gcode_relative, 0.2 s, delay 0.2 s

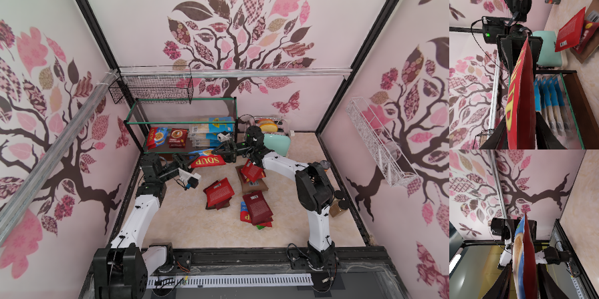R 352 100 276, -27 96 0, 0 0 -100, 34. L 330 176 281, 59 -80 -12, -11 7 -99, 28. Camera -123 61 883, 64 0 -77, -2 -100 -1

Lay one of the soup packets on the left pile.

T1 G91 G1 X2.2 Y-27.9 Z2.6 A-0.3 B-0.3 C0.9 S43.8
T2 G91 G1 X0.2 Y-0.3 Z-0.5 A-0.2 B-0.2 C0.0 S25.3
